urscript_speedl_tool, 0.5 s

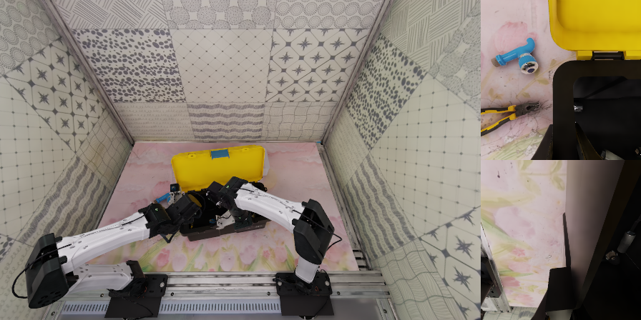R 20 751 307, 22 97 6, -20 -2 98, 17. L -233 753 356, -11 78 62, 99 0 17, 19. Camera 884, 0 77 63, 100 0 0

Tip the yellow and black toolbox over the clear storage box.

speedl(in_tool([-0.021, 0.029, -0.044, -0.22, 0.11, 0.12]), a=5) # right
rq_move(255) # right
speedl(in_tool([0.084, 0.017, -0.050, 0.04, 0.20, 0.13]), a=5) # left
rq_move(255) # left
